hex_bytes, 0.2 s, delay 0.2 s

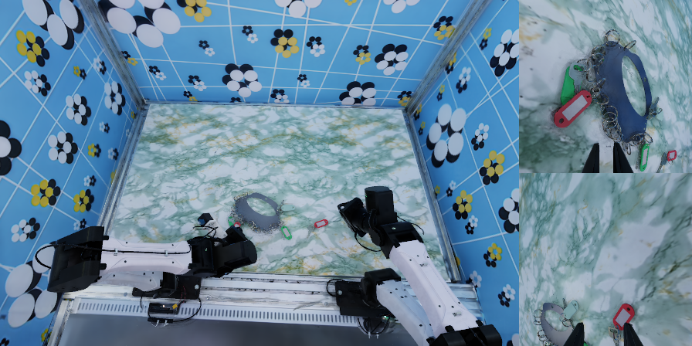R 257 824 335, -25 78 57, 60 59 -54, 30. L -74 847 276, 22 69 69, 66 -63 41, 11. Camera 918, -1 87 50, 100 1 0

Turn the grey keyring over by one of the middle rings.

7278547E88196FD927DDE7EC7BD87E81080480DE3F
